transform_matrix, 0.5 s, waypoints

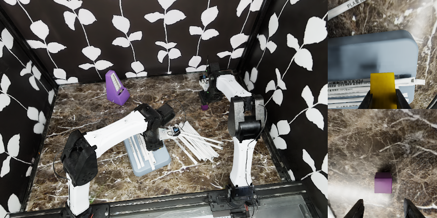R 464 -292 72, 23 5 -97, 20 -98 0, 52. L 233 1 104, -1 0 -100, -98 -20 1, 28. Camera -117 -30 879, 57 -3 -82, -10 -99 -3
right matrix: 0.954 0.195 0.228 0.464 0.189 -0.981 0.050 -0.292 0.233 -0.005 -0.972 0.072; gripper: 0.052
left matrix: 0.201 -0.980 -0.006 0.233 -0.980 -0.201 0.001 0.001 -0.002 0.005 -1.000 0.104; gripper: 0.028

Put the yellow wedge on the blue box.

right matrix: 0.954 0.195 0.228 0.464 0.188 -0.981 0.048 -0.292 0.233 -0.003 -0.972 0.072
left matrix: 0.276 -0.961 -0.004 0.229 -0.961 -0.276 0.006 -0.015 -0.007 0.002 -1.000 0.092; gripper: 0.018
